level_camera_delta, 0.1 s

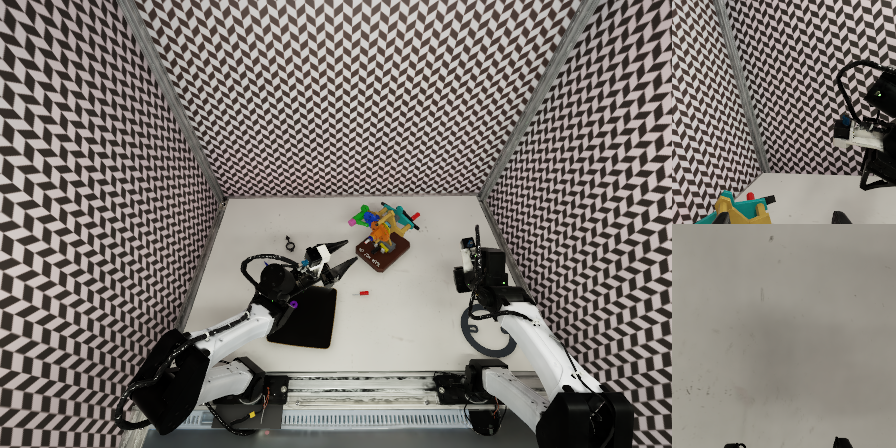R 381 751 413, 14 72 68, 97 -22 4, 39. L 20 571 371, 88 -26 40, 46 23 -86, 45. Camera 881, -1 78 63, 100 2 0

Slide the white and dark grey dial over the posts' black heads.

R523514478492513505499 L486499468496509499501
